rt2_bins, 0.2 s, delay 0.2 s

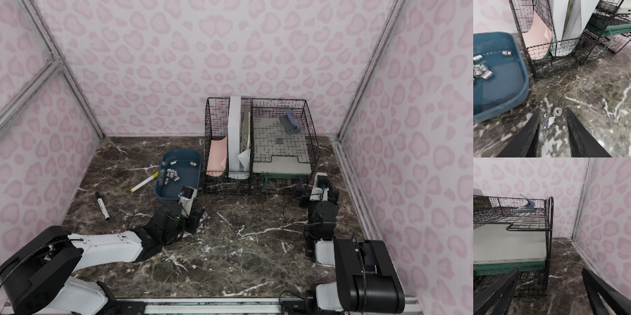R 369 -344 162, 99 -16 -4, -15 -99 5, 88. L 307 66 84, 74 -44 -51, -44 -89 12, 38. Camera -127 -62 879, 65 -1 -76, -1 -100 1

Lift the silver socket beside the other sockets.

0 128 128 128 128 128 128 0 141 135 140 127 148 159 145
